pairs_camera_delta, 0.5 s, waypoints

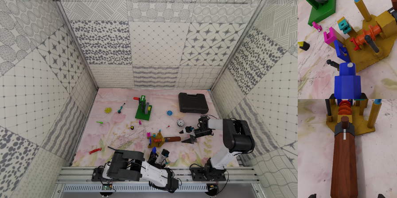R 241 275 866, -86 36 35, -7 -78 63, 59. L 31 353 769, -10 -37 92, 82 49 29, 25. Camera 888, 2 -64 -77

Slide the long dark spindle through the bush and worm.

R: position x=-57 y=+20 z=+15 rotation rx=-0.6 ry=-0.9 rz=+0.5 grip=+1 | L: position x=+0 y=+0 z=+0 grip=-25
